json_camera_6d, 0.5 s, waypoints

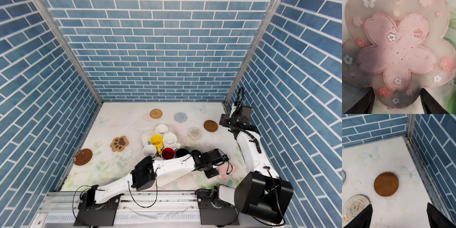R 349 35 729, 20 -13 97, 96 22 -17, 74. L 248 326 732, 51 46 72, 24 73 -64, 66. Camera 801, 1 -64 -77
{"right": {"position": [0.349, 0.035, 0.729], "rotation": [0.189, -0.968, -0.165, 0.962, 0.216, -0.166], "gripper": 0.074}, "left": {"position": [0.248, 0.326, 0.732], "rotation": [0.824, -0.502, -0.262, 0.241, 0.729, -0.640], "gripper": 0.066}}

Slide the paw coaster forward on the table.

{"right": {"position": [0.349, 0.035, 0.729], "rotation": [0.189, -0.968, -0.166, 0.962, 0.216, -0.167], "gripper": 0.073}, "left": {"position": [0.246, 0.327, 0.741], "rotation": [0.829, -0.498, -0.253, 0.258, 0.743, -0.618], "gripper": 0.083}}
